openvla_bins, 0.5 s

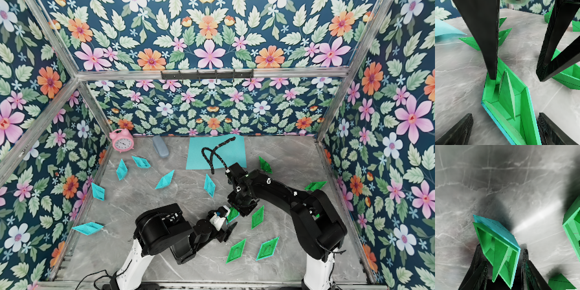R 81 262 890, -15 62 77, 72 61 -34, 40. L 46 305 917, 69 -28 66, 68 54 -49, 73. Camera 910, -3 -65 -76

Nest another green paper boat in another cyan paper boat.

181 138 119 129 138 139 113 128 129 128 127 128 128 202
